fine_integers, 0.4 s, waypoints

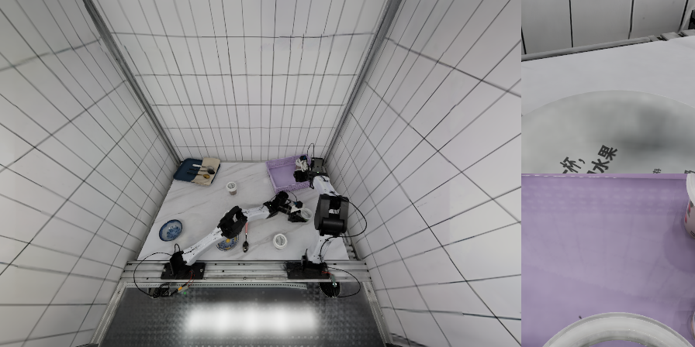R 502 -323 146, 69 22 -69, 28 -96 -2, 70. L 271 -337 24, -34 -92 -19, -94 34 1, 50. Camera -127 -78 901, 64 0 -77, 0 -100 0
50196,-32266,14619,-27478,-3814,-11669,7019,27132,-33653,2448,10667,-15005,8656,4991

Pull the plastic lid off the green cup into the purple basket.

63000,-29284,14419,-29685,4394,-12337,6426,27167,-33715,2711,10705,-14953,8730,4628
